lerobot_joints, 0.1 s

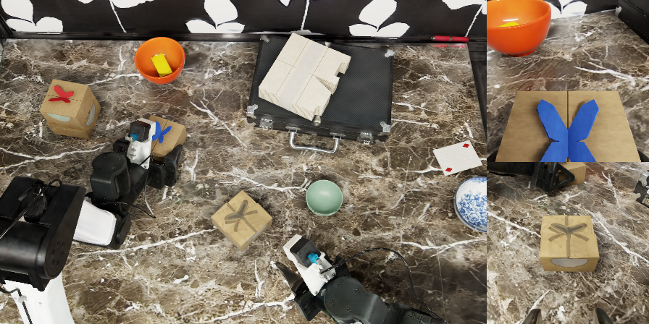R joints 63 52 15 8 17 9, 178 -67 110, 65 59 -48, 68 -73 0, 36. L joints -10 118 35 61 10 5, 442 193 28, 87 -34 -36, -36 -93 1, 83. Camera -1 -3 939, 40 2 -92, 1 -100 -2
{"right_j1.pos": 62.6, "right_j2.pos": 52.4, "right_j3.pos": 15.0, "right_j4.pos": 7.8, "right_j5.pos": 17.5, "right_j6.pos": 9.1, "right_grip.pos": 39, "left_j1.pos": -10.3, "left_j2.pos": 117.7, "left_j3.pos": 35.0, "left_j4.pos": 61.1, "left_j5.pos": 9.8, "left_j6.pos": 4.6, "left_grip.pos": 90}

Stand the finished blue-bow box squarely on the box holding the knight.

{"right_j1.pos": 62.6, "right_j2.pos": 52.4, "right_j3.pos": 15.0, "right_j4.pos": 7.8, "right_j5.pos": 17.5, "right_j6.pos": 9.1, "right_grip.pos": 39, "left_j1.pos": -10.3, "left_j2.pos": 117.7, "left_j3.pos": 35.0, "left_j4.pos": 61.1, "left_j5.pos": 9.8, "left_j6.pos": 4.6, "left_grip.pos": 84}
